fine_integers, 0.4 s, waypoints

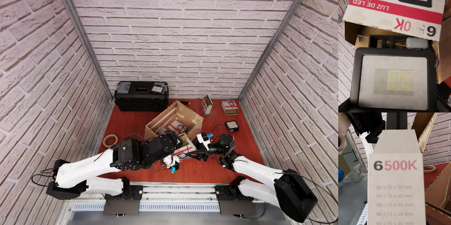R 153 -33 240, -7 100 0, 97 7 -22, 37. L 165 75 338, 73 -37 -58, -20 69 -69, 91. Camera -128 71 893, 63 -1 -78, 0 -100 2
15324,-3253,23964,-12567,-10857,-9930,3732,16507,7473,33822,-6231,22289,-8114,9051

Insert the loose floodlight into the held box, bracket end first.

15346,-3266,23954,-12555,-10851,-9936,3516,16832,5194,34680,-4970,22985,-6131,5000
